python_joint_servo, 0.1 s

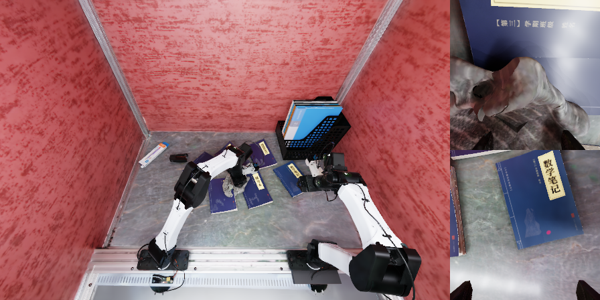R joints -6 68 55 -52 -7 -13, 275 -312 167, 45 7 -89, 15 -99 -1, 80. L joints -39 134 112 -62 6 31, 352 -15 39, 1 -13 -99, -95 -31 4, 53. Camera -119 62 883, 63 -1 -78, 0 -100 1
right.servo_j([-0.113, 1.179, 0.965, -0.907, -0.129, -0.223])
right.gripper.move(0.080)
left.servo_j([-0.687, 2.342, 1.948, -1.078, 0.103, 0.546])
left.gripper.move(0.053)

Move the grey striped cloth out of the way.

right.gripper.move(0.079)
left.servo_j([-0.687, 2.373, 1.906, -1.044, 0.059, 0.539])
left.gripper.move(0.011)
